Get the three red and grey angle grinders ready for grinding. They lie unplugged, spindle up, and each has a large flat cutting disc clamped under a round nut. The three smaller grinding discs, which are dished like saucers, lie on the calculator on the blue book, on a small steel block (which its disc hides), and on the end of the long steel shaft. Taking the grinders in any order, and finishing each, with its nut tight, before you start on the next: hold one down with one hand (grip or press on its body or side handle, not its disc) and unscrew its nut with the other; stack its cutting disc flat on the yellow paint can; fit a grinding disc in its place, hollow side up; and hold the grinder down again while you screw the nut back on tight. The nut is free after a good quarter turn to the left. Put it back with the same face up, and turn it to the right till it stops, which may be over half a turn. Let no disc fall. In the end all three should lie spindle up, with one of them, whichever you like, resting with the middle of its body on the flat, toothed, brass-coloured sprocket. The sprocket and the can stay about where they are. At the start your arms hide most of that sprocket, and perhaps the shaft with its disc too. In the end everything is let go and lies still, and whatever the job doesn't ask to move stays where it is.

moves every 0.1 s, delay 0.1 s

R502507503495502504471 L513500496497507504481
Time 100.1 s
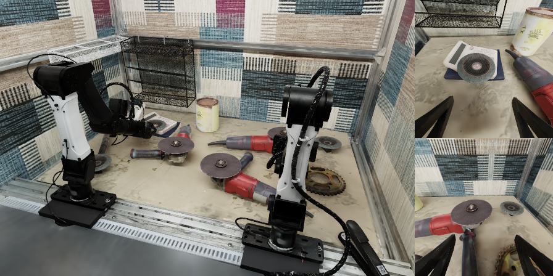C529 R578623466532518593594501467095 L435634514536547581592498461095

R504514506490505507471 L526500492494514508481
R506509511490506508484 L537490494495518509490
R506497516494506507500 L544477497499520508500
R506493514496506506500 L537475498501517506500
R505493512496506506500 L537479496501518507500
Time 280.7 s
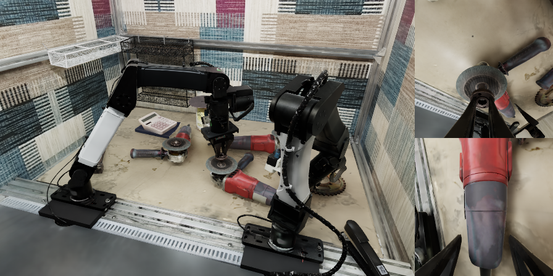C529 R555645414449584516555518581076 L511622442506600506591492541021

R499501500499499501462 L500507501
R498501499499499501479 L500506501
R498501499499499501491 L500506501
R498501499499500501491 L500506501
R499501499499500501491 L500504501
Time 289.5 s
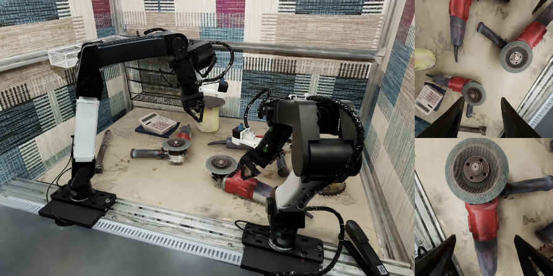C529 R535628428468591527564500576093 L494597463524596515508513401059

L500502500
L500502500
hold
L500502500
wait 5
R496509511504495500500
R492518522508491500500
R488529520507491500500
R487534515506493500500
R488529510505495500500
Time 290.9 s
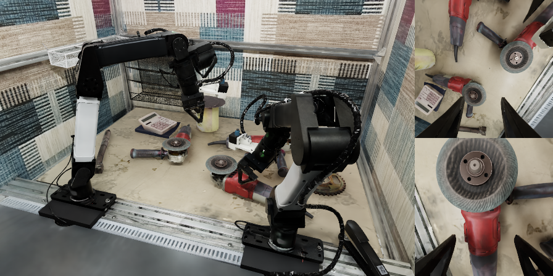C529 R531637430466591524559500581093 L494597463524596514508513401059

R490525509503497500500
R493519508501499500500
R495515506500499499500
R498509504
R500504503
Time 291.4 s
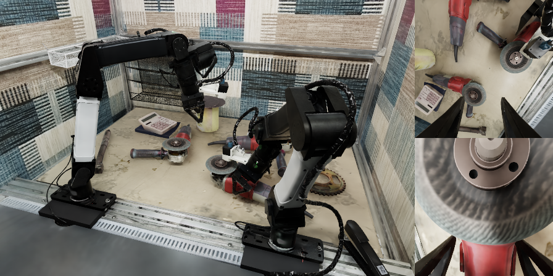C529 R528644431464591521555502583093 L494597463524596514508513401059

R502502502
R503502502
R503502501501501499460
R503502501501501499460
R503503500501501499460
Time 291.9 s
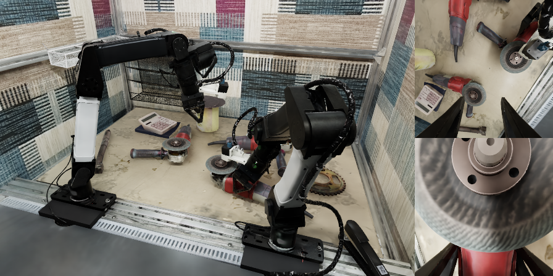C529 R528644432464591523556501583071 L494597463524596514508513401059

R502503499500501499460
R502502499500500499460
R502502499500500499460
R502490492497500499490
R503478486494500498490
R502463489495500499490
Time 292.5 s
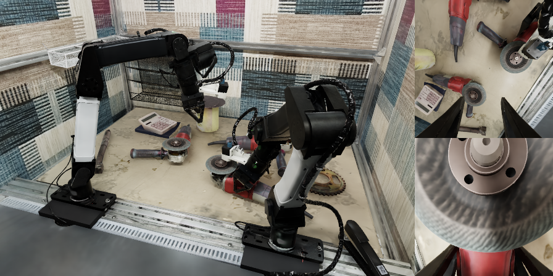C529 R528644431465591523556501583071 L494597463524596514508513401059

R501448495499500499490
R497440505504500502490
R492434519511500505490
R488444528514499508490
R485454534517499510490
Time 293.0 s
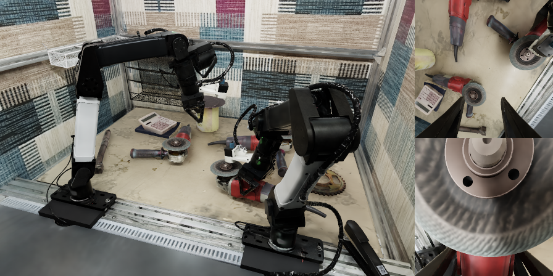C529 R532639422474596507558510581071 L494597463524596514508513401059

R484458537520498510490
R484459538520498510490
R484459538520498510490
R484459538520498510490
R484459538520498510490
R484459538520498510490
R493455533518501510490
R502452526516505510490
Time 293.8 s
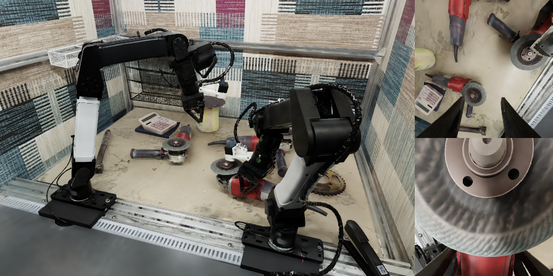C529 R532637423474596511558507581071 L494597463524596514508513401059

R512453520514509510490
R520459512510512508490
R523465507508512506490
R522466507508511506490
R522467514510509506490
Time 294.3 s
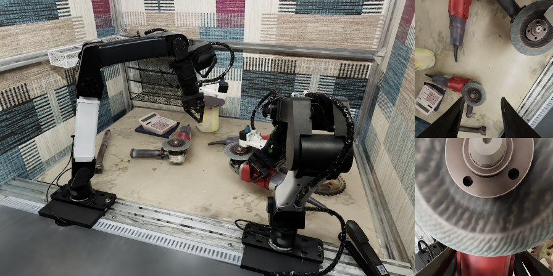C529 R543629425475594522574504567071 L494597463524596514508513401059

R524467521512509505490
R527469531514508504490
R530471538514507503490
R523474537513503503490
R525476540513502503490
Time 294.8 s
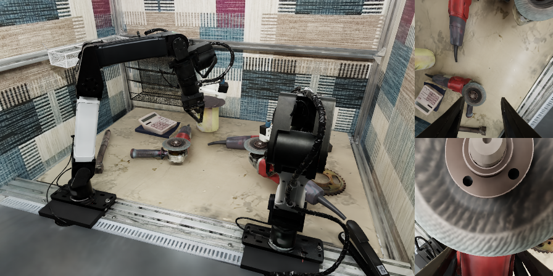C529 R556626427479594527585503553071 L494597463524596514508513401059

R528477543514503502490
R527477542514502502490
R533477544515503500490
R536476544516503500490
R532476541515503500490
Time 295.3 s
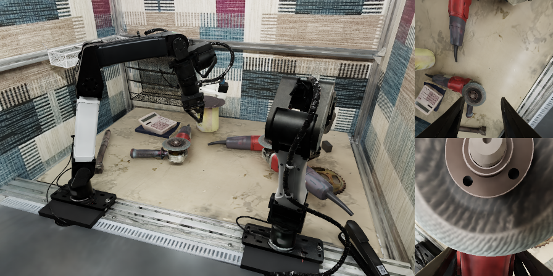C529 R567626433482594529589503545071 L494597463524596514508513401059

R536478541515503500490
R538479540515503499490
R535480537514503499490
R539482538515503498490
R540483539515503498490
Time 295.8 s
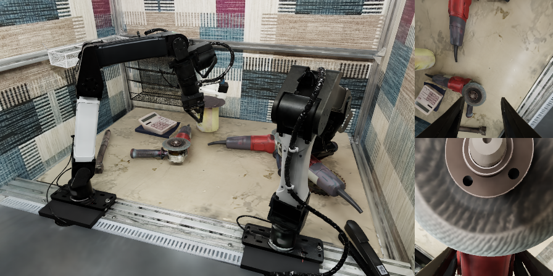C529 R580628439485594532593502536071 L494597463524596514508513401059

R536482537514502498490
R535484538514502498490
R530484536514501498490
R527485534514500498490
R523485531513500498490
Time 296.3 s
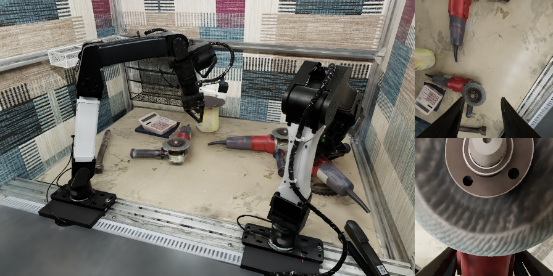C529 R591632444487594533595502530071 L494597463524596514508513401059

R520484529512499498490
R513483525511498498490
R509482523511498498490
R507483520511498498490
R505484517510498499490
